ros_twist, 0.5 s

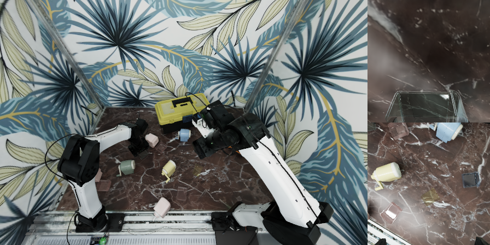R 229 -154 317, 34 21 -92, 53 -85 0, 79. L 341 175 26, -1 -3 -100, 64 -77 1, 53. Camera -42 -63 801, 62 -2 -78, -1 -100 1

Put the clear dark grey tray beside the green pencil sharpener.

right_twist: {linear: {x: 0.000, y: 0.000, z: 0.000}, angular: {x: 0.00, y: 0.00, z: 0.00}}
right_gripper: {position: 0.079}
left_twist: {linear: {x: -0.003, y: 0.047, z: 0.044}, angular: {x: 0.00, y: 0.03, z: -0.61}}
left_gripper: {position: 0.013}
